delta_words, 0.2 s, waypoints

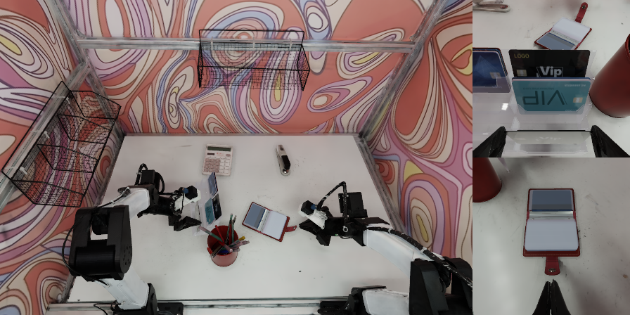R 235 815 368, -67 68 31, 42 0 91, 0. L -128 804 416, 79 59 16, 20 0 -98, 85. Camera 891, 1 77 63, 100 -1 0

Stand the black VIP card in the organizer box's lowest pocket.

R right 0 L left 1 down 7 near 1 tipaway 0 close 4
